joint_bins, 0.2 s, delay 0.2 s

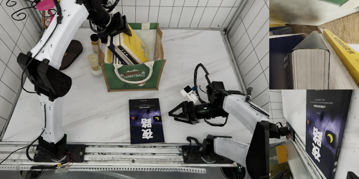R joints -3 67 26 -53 -61 -10, 137 -165 82, 0 88 -48, 8 -48 -87, 75. L joints -26 122 140 -84 20 -38, 399 53 257, 20 -47 -86, 8 -87 49, 70. Camera -118 0 752, 49 0 -87, 1 -100 0

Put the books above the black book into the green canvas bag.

128 138 127 129 127 129 205 121 134 128 129 119 124 132
